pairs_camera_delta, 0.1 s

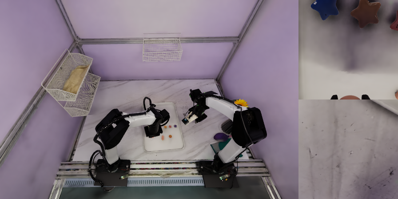R 304 137 876, 2 61 79, -52 -67 53, 40. L 23 237 849, -2 64 77, 97 -19 18, 20. Camera 861, -1 -61 -79

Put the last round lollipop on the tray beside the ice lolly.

R: position x=+0 y=+0 z=+0 rotation rx=+0.0 ry=-0.1 rz=+0.0 grip=+1 | L: position x=+13 y=-3 z=-1 rotation rx=+1.3 ry=-9.3 rz=-13.6 grip=-3
